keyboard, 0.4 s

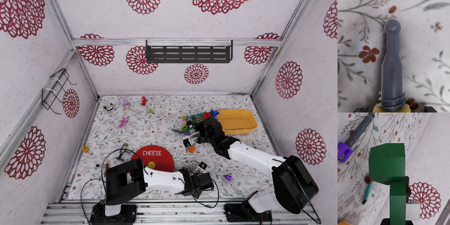R 147 724 507, -33 51 79, -45 -83 34, 12. L 125 868 254, 25 91 32, 79 0 -61, 54. Camera 885, 0 77 64, 100 0 0

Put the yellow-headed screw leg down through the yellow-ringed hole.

R> x12 L> x37
